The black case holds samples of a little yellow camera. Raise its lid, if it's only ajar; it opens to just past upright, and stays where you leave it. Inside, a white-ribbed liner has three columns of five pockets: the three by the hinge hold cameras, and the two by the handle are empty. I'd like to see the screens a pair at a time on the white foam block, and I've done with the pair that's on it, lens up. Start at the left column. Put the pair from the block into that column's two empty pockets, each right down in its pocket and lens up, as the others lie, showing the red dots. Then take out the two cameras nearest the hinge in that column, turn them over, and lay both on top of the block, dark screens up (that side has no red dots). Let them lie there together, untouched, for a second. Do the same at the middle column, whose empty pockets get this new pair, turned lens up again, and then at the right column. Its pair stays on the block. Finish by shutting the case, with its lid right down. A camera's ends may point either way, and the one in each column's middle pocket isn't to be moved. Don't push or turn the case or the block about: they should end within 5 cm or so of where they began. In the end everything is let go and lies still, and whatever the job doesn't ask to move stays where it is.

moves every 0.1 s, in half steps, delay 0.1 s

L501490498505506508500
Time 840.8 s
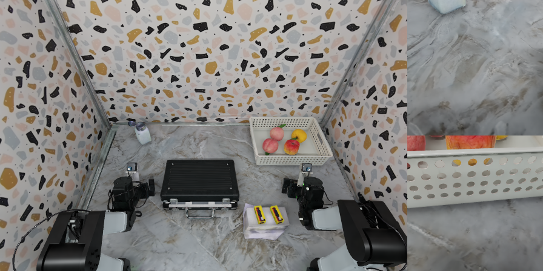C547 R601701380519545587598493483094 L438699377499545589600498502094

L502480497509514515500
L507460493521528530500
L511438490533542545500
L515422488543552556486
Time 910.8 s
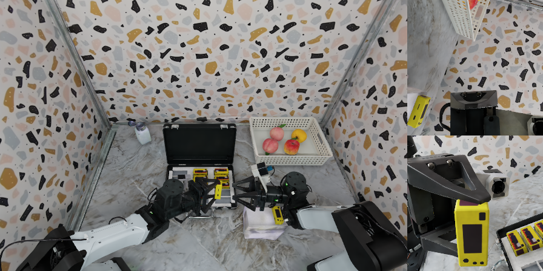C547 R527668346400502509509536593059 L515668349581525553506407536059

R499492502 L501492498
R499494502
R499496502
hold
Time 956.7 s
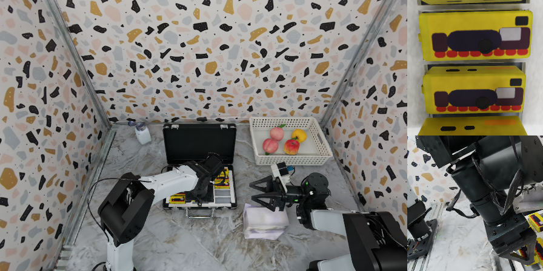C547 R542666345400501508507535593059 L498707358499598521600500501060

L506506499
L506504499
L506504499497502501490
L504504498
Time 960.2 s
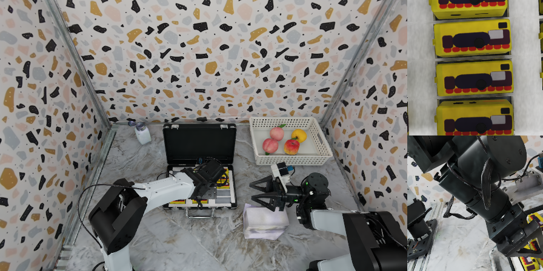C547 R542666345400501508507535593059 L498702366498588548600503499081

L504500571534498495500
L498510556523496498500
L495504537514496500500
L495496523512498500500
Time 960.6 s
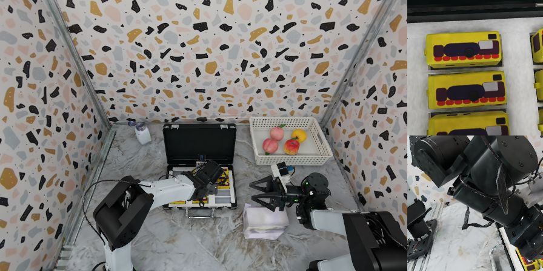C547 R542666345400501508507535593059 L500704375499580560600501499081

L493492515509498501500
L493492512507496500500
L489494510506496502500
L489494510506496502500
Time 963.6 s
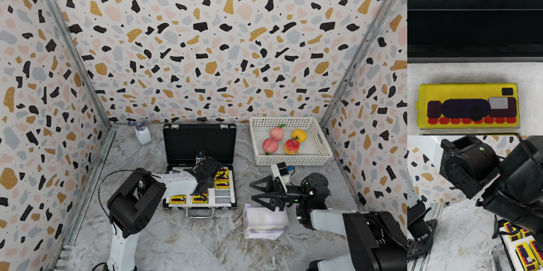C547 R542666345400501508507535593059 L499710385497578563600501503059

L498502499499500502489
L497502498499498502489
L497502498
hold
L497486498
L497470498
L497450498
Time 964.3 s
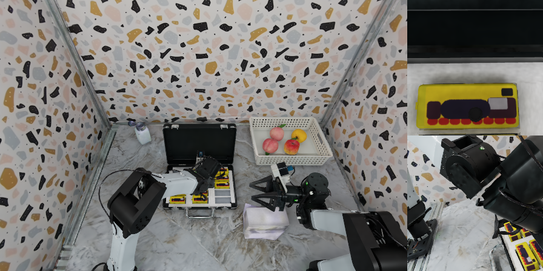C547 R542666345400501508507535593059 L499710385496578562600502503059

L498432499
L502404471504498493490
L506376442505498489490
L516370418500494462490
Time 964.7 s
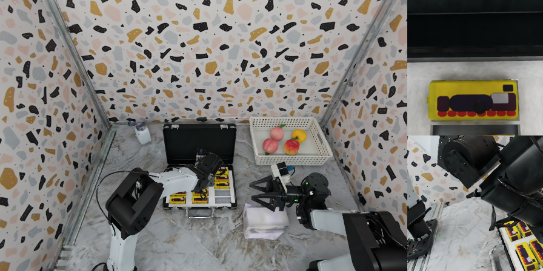C547 R542666345400501508507535593059 L498705384495580560600503504060

L525382405495492437490
L526416407487488420490
L526444415479488413490
R494500498 L534452427476488407490
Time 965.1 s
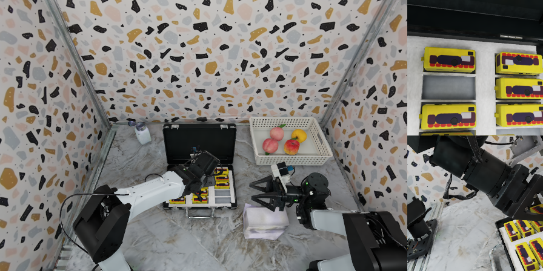C547 R542666345400501508507535593059 L502687371515579560597477506060

R487502499 L541446439478488401490
R473504497 L548434443483488397490
R462506497 L553422446485490393490
R455508500 L555416450488490393490
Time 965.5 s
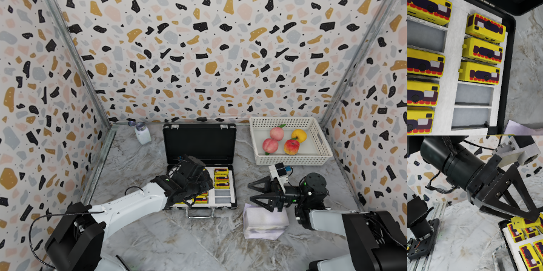C547 R538666344400500505505535594059 L505684359546572552575437520060

R456510505500506500500 L553412453488490393490
R461510509500508500500 L550412458490492399490
R465506511500510500500 L548410462493492406490
R471502512503508499500 L544410468496494417490
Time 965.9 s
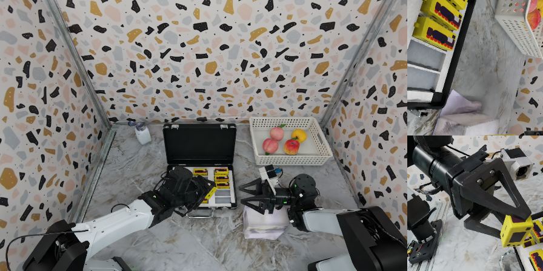C547 R532668343400501504504537593059 L509679353566555551545417532060

R474498512504508500500 L537412471499496423490
R480500513504508500500 L529418476500498436490
R484502511502506501500 L523426479504498446490
R489500510503506499500 L517432485507500459490
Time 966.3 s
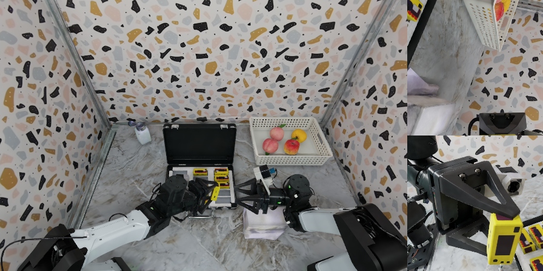C547 R528668343400501506506536593059 L513675350576538552519410538060

R495496508504504500500 L513442487508502469490
R497494505504504500500 L506450490509502478490
R498494503 L505456489509502482490
R498496503 L503462488510504485490
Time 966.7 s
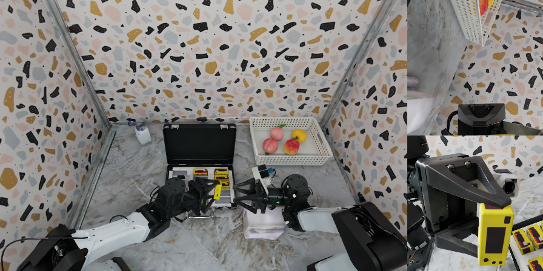C547 R527668344400501507507537593059 L514671350579531553510408539060

R499496502 L503464488509504486490
R499496502 L503468492507504488490
R499496502 L504478493505502492490
R500496500 L503492495
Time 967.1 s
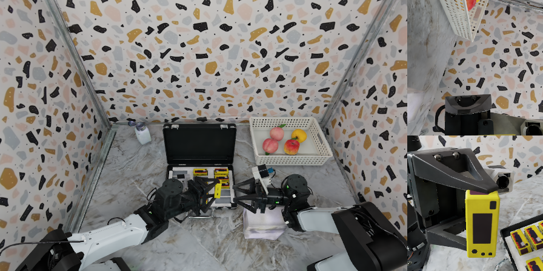C547 R527669344400501508508536593059 L514667349581525554505407536060

R500496500
R500496500
hold
hold
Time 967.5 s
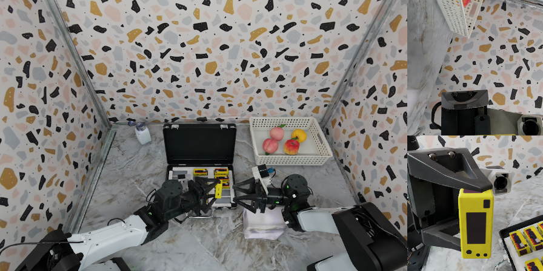C547 R527668344400501508508535593059 L515667348582523553504406535060

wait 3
R482494503501500503500
R462486507502500504500
R448482512501502506500
R443486519500506504500
R457498520498508503500
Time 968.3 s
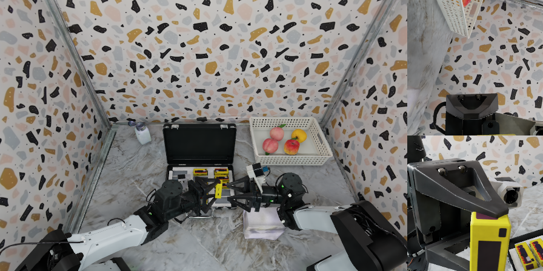C547 R521665344400499506505533594059 L515667348582523553504406535060

R469504518496508502500
R482508517494508501500
R486506515494506501500
R491504511
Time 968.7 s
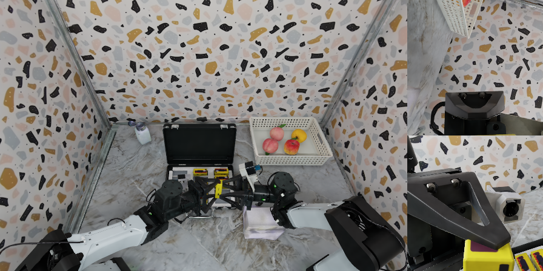C547 R516664345400498508507533594059 L515667348582523553504406535060

R494506510
R497510508
R497510505
R497508505
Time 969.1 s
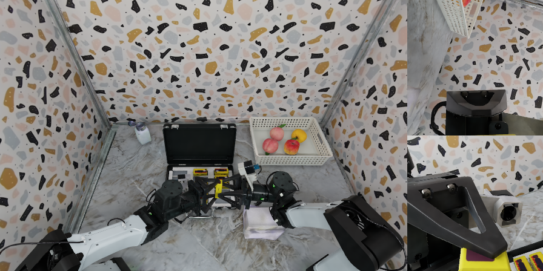C547 R515664346400498509508533594059 L515667348582523553504406535060

R495508504
R498506503498500499460
R499502502500500500460
R499498502502500501474
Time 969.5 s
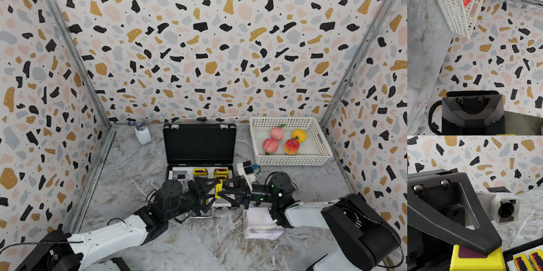C547 R515665347400498510508535593033 L515667348582523553504406535060

R500498500502498501490
R500498500502498501491
R500498500502500501491
hold
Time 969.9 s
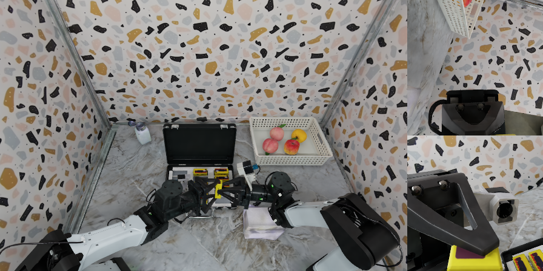C547 R515665347400498510508535593024 L515667348581524553504406535060

hold
L500500500500500500536
L500500500500502500536
L500500500500500500524
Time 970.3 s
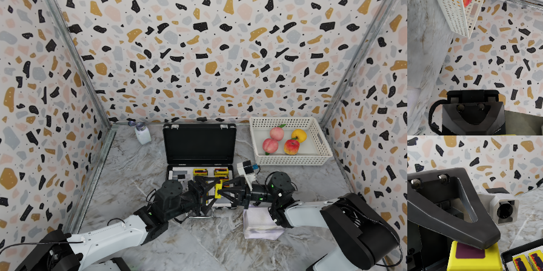C547 R515665347400498510508534594024 L515667348581524553504406535082

hold
hold
hold
R518504497498500496490 L485498498
R535506496494502494490 L468496494
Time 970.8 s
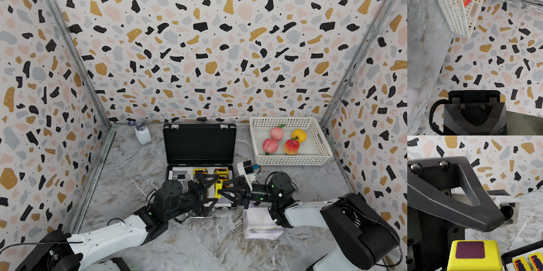C547 R515665347400497510508534594024 L515667348581523553504406535094

R559514493483512478490 L448506496502504515500
R577524487471522463490 L433522505505504534500
R582538479459528448490 L446546522507508556500
R582566479445532437490 L465562532509514572500
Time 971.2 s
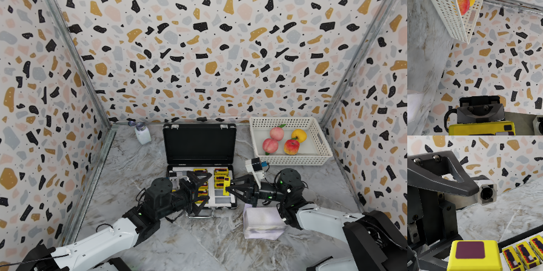C547 R523661347402504517518535592024 L507665349579526555509406532094

R582590486432538428490 L482566543511516580488
R591596487426544422490 L484576547511516587488
R599592478428546419490 L481582549512514590492
R606586468429546417490 L476578553513512591500
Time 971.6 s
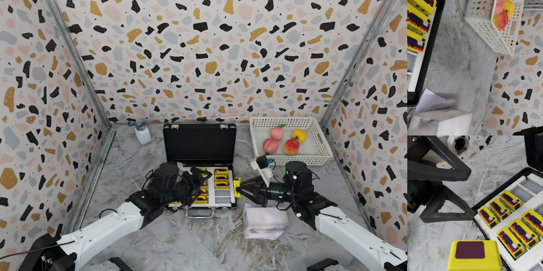C547 R532665348411534530544546577024 L505672357569549552543413524083

R607584461430544420490 L475576555515510592500
R609582458432544421490 L472574556517510593500
R608578457432544424490 L472572556517510593500
R608572457434544425490 L467570560517508593500
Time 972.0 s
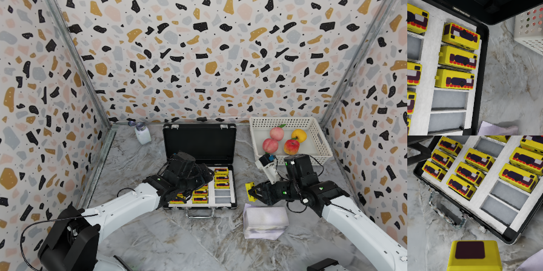C547 R545672348437571533575543551024 L504681366548569554575436515082

R605562458439542428490 L466568561517508589500
R600556454441540432490 L466566561516506586500
R591550454449536439490 L465564559515506578500
R584546456453534444490 L467560560512504571500
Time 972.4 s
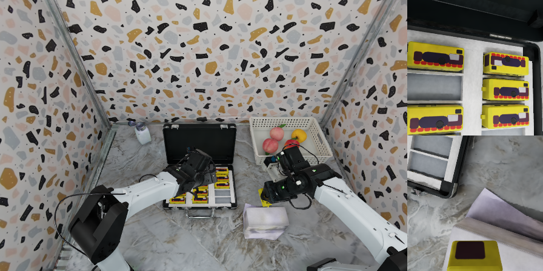C547 R558681347470593520594525524024 L502691375522578558595469506082

R572542458459528453490 L470554555510504559500
R561540463465524459490 L473548549508502548500
R547534466474518470490 L478540538506502535500
R536530469481512478490 L483530534505500522500
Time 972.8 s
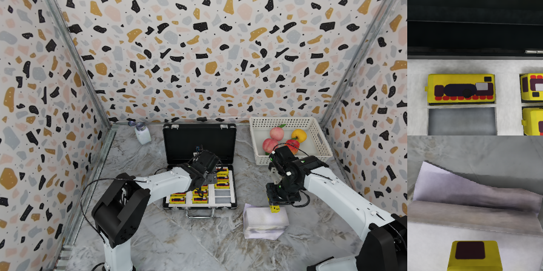C547 R566688344491599506599508508024 L500699383504579561600493502082

R525518471488508485490 L489518524505498515500
R521514471488504490490 L493508519504498509500
R517514470486502491490 L490506515502496508500
R514512471488502493490 L491506511502496508500
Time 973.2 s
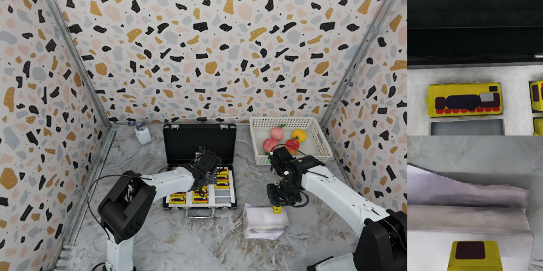C547 R568689344496600505600503505024 L500701385501578562600498500082

R514512471488502493490 L489508510502496508500
R514512471488502493490 L489512510500496507500
R513510473487500494490 L491510506500498507500
R508506479490500496490 L492506505
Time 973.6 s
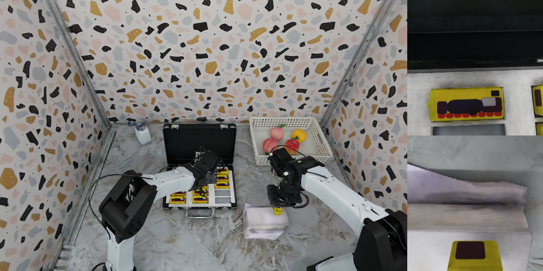C547 R569690343498600503600502504024 L499702385499578563600500501082

R507502485494500498490 L493502503
R504502490 L496500502
R502500497
hold
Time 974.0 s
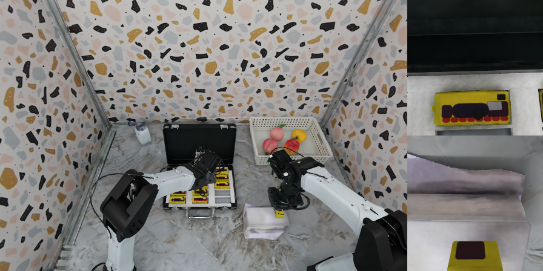C547 R569691341499600500600501504024 L498702386498577563600502502082

hold
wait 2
R497514501 L500512512
R498530499 L500520526
R497536501 L499532535
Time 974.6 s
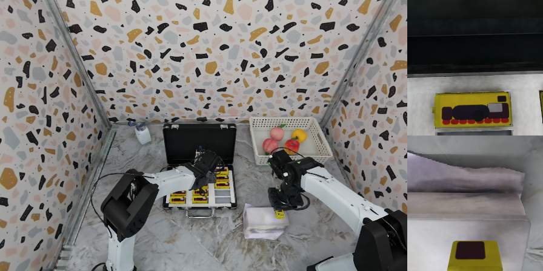C547 R570692340500600499600500504024 L498703387497577563600502502082

R497532505 L503534537
R493522512 L508528529
R494518513 L512520522502504494500
R495512511 L514510516503504492500
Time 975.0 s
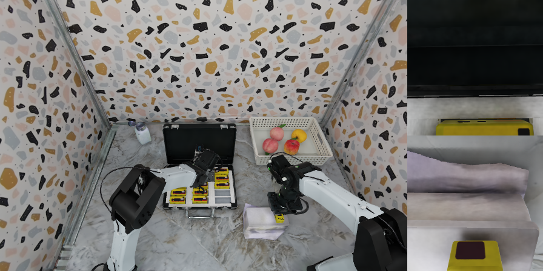C547 R570697339500600498600500504024 L497710392494578562600505503082

R495510508 L513506513503502492500
R495506508 L514502509502502494500
R496506507 L511502505502502494500
R497506505 L511502502
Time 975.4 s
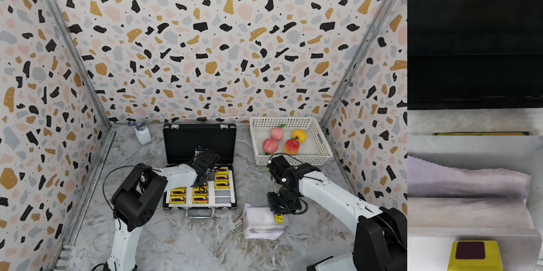C547 R570697340500600499600500504024 L497710394495577563600504503082

R497506505 L509502501
R497506505500500500524 L507504500
R498504503500500500524 L507504500
R498490503500500500517 L506506499
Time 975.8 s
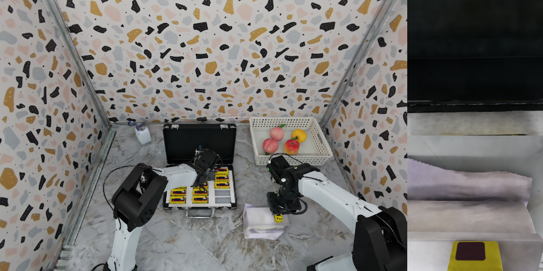C547 R570698340500600499600500504039 L498710394496577564600502503082

R497474501 L504506498
R494444501504498505500 L501506498498502499465
R488418504508494510500 L499506497497500501465
R473414504520484525500 L497504498497500501481
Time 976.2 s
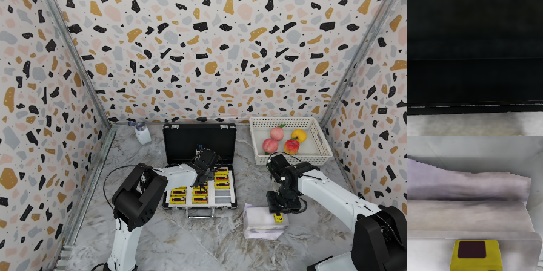C547 R569696341499600499600501504047 L499710394498577564600501502063

R462420500529476537500 L497504498499500502489
R456438495532468546512 L497488498499500502489
R447454497534464550512 L497472498499500502489
R444466502535462553507 L497454493
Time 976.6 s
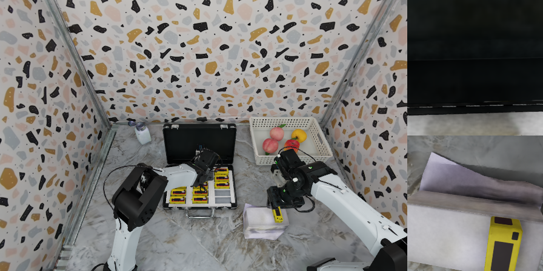C547 R565685341483598512598515514055 L499710394498577563600501502059

R437466510538460555500 L497436493
R434462518542460557500 L502410459498498492490
R431456520546460558500 L509386425500498481490
R431454520548460559500 L518376400496494455490
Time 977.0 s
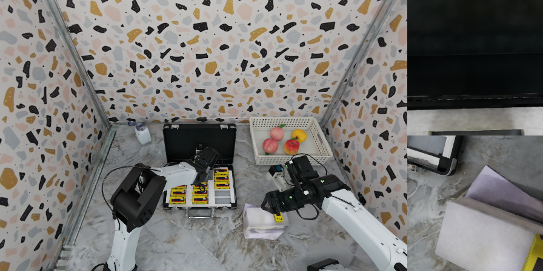C547 R558683340458588521588534532059 L498707392497579561600502502059

R431450520551458561500 L529384391491492433490
R431444520553458562500 L536410402485488419490
R431440520553458562500 L541428410480488412490
R430436517555458563500 L543434418478488408490
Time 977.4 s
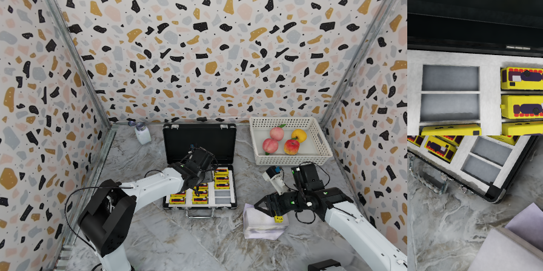C547 R550682341434570526571548552059 L501691377518579558596474505059

R433432517556458564500 L547428426481486403490
R437430514557460562500 L549414434483486399490
R439428514556460561500 L554406437485486396490
R442430513553464558500 L554402442487486397490
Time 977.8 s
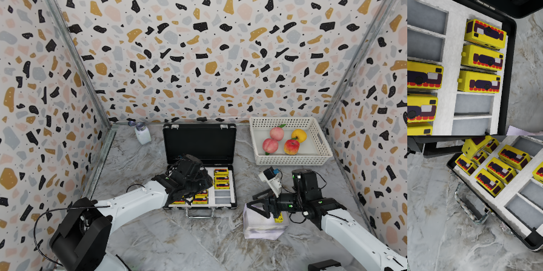C547 R542679342414545524547552571059 L504687364546573551577439518060

R446430511551466554500 L553400443487488397490
R451430507548470547500 L549400448490490404490
R453428503546472543500 L547400452493490410490
R460430500545476538500 L545402460496492420490
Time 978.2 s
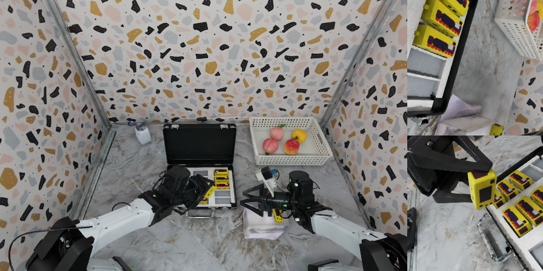C547 R535676345404521518526550583059 L508681355567554550544416531060

R463436498541480533500 L539404465498494428490
R470442495535484527500 L529412476501494439490
R474448493529488521500 L522418481502496449490
R484458492522492514500 L516428486506498461490
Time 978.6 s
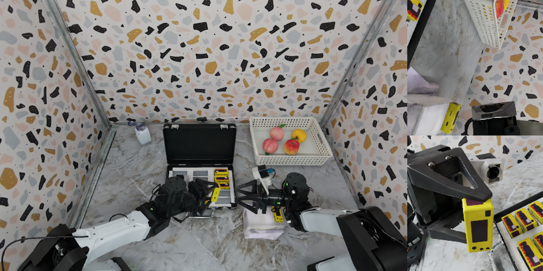C547 R529672346401506511513542590059 L513675350577537551519409537059

R492466495518494509500 L510438492507498471490
R498476496513496506500 L509446494508500479490
R498482496510498504500 L506454494508500484490
R497484498510498504500 L504458493509502486490
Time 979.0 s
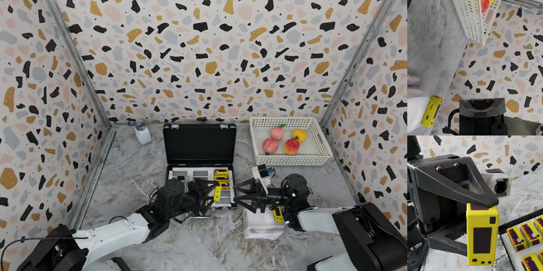C547 R528670345400502510510538592059 L514672349580531552510408538059

R497484498508498503500 L504458493509502486490
R498486499507498504500 L504464493506502490490
R498490499 L503478495504500493490
R498492499 L502492497
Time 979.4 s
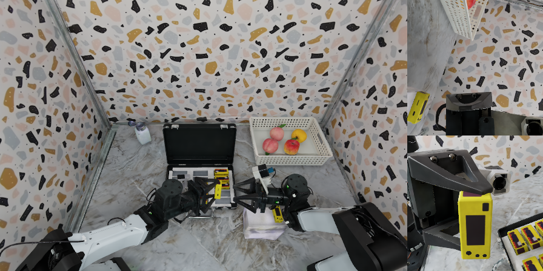C547 R528668345400501509509536593059 L514668349581525553505407536059

hold
hold
hold
hold
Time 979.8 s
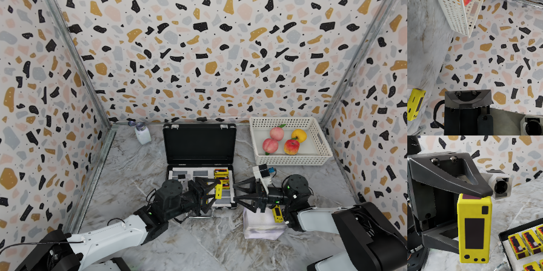C547 R527667345400500509508534594059 L515667348582524552504406535059

hold
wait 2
R482494503
R464488505501502503500
R447484509
